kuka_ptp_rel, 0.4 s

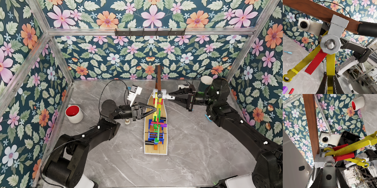R joints 14 83 62 21 -70 114, 324 -63 347, 11 99 -1, -41 3 -91, 21. L joints -22 90 47 63 65 -63, 289 15 304, 2 -99 12, -70 8 71, 11. Camera -107 72 900, 63 -1 -78, -1 -100 0

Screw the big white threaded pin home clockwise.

R: PTP_REL {A1 0.12, A2 0.16, A3 0.02, A4 0.05, A5 0.86, A6 -0.21}
R: GRIP(46.3)
L: GRIP(0.0)
